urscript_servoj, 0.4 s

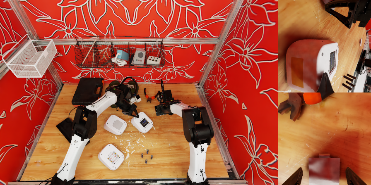R joints 12 120 78 -19 -2 -3, 480 -208 22, 46 11 -88, 24 -97 1, 71. L joints -27 145 126 -63 45 5, 406 -35 65, -22 -68 -69, -49 -54 69, 0. Camera -110 -45 873, 67 0 -75, 0 -100 0
servoj([0.2056, 2.1025, 1.3616, -0.3319, -0.0293, -0.0439]) # right
rq_move(65) # right
servoj([-0.4673, 2.5285, 2.2032, -1.0990, 0.7856, 0.0920]) # left
rq_move(255) # left

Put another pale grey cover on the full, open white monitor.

servoj([0.2047, 2.1175, 1.3610, -0.3285, -0.0281, -0.0375]) # right
rq_move(62) # right
servoj([-0.4667, 2.5484, 2.1909, -1.0989, 0.7229, 0.0933]) # left
